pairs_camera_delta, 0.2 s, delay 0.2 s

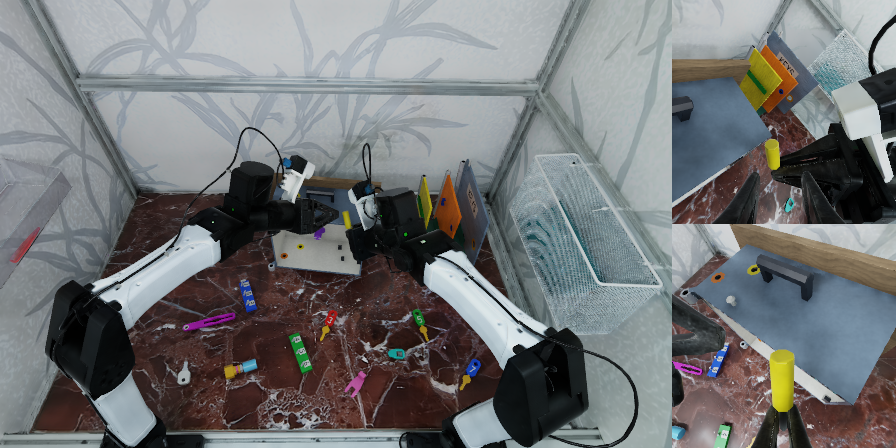R 35 21 835, -50 -9 86, 84 -29 46, 5. L -16 -21 800, 85 -4 52, 53 11 -84, 31. Camera 902, 2 -65 -76

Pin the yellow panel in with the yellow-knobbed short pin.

R: position x=+0 y=-4 z=-4 rotation rx=+1.0 ry=-0.4 rz=+0.4 grip=-5 | L: rotation rx=-0.1 ry=+0.0 rz=+0.0 grip=-1
